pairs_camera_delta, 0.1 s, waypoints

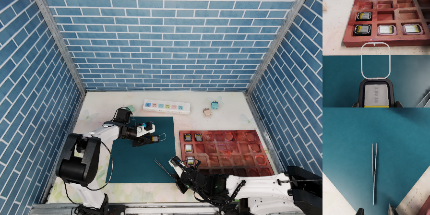R 65 302 794, -54 1 84, 70 -55 46, 26. L -51 159 879, 84 29 46, 5 80 -60, 36. Camera 881, 2 -64 -77

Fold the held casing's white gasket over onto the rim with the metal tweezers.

R: position x=+0 y=-1 z=-1 rotation rx=+0.2 ry=+0.1 rz=+0.7 | L: position x=+2 y=+7 z=-12 rotation rx=-2.6 ry=+2.4 rz=+0.5 grip=-7
